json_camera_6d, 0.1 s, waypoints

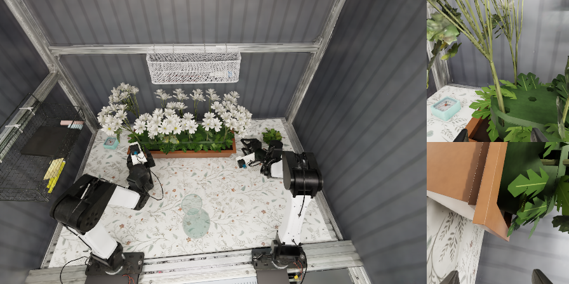R 152 16 1005, -66 -43 61, -15 -72 -67, 56. L -326 33 870, -36 -74 56, 93 -27 25, 47. Camera 880, 2 -63 -78
{"right": {"position": [0.152, 0.016, 1.005], "rotation": [-0.733, 0.540, -0.413, -0.155, -0.724, -0.672], "gripper": 0.056}, "left": {"position": [-0.326, 0.033, 0.870], "rotation": [0.036, -0.611, -0.791, 0.931, -0.268, 0.249], "gripper": 0.047}}

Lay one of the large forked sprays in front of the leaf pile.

{"right": {"position": [0.152, 0.016, 1.005], "rotation": [-0.734, 0.538, -0.414, -0.156, -0.727, -0.668], "gripper": 0.056}, "left": {"position": [-0.326, 0.033, 0.873], "rotation": [0.034, -0.611, -0.791, 0.930, -0.270, 0.248], "gripper": 0.046}}
